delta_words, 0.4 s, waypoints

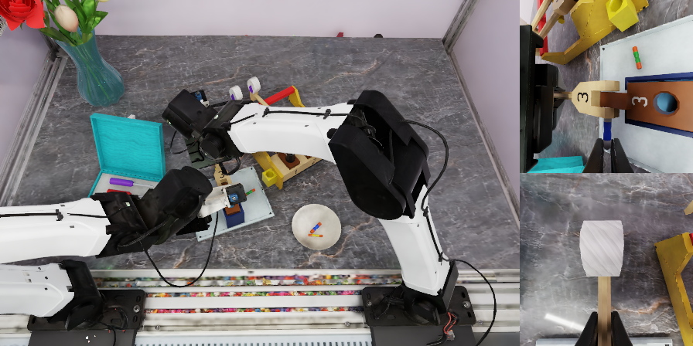R -97 652 444, -17 86 48, 94 -1 34, 9. L -106 641 330, 26 70 66, 27 61 -75, 6. Camera 709, 1 86 51, 100 -1 0

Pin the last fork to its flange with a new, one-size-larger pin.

R left 2 near 1 tipaway 0 close 9 L right 4 down 1 away 1 tipaway 1 close 6
